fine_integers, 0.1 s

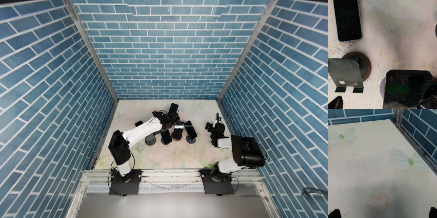R 372 -387 82, 86 -31 -41, -31 -95 6, 93. L 283 80 183, 43 21 -88, 47 -88 2, 91. Camera -115 51 871, 64 -1 -77, -1 -100 0
37182,-38671,8202,24477,-3442,15565,9320,28331,7982,18288,-28625,-7318,-7342,9097

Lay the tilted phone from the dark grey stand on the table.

37191,-38673,8220,24472,-3445,15573,9320,24965,3384,15924,-27800,-6674,-9114,9132
